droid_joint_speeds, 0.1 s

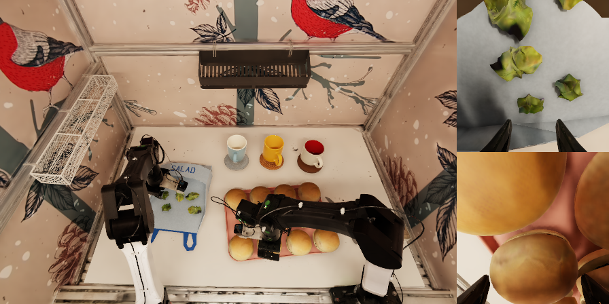R joints 56 109 73 -60 5 -16, 185 -51 49, 0 -13 -99, 95 -30 3, 92. L joints 3 125 98 -61 1 112, 423 328 48, 1 -1 -100, -95 32 -2, 48. Camera -74 108 897, 61 -5 -79, -10 -99 -1

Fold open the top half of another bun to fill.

[0.00, -0.02, -0.01, 0.00, 0.00, 0.00, 0.00, 0.00, 0.01, -0.05, 0.08, 0.00, 0.05, 0.50]
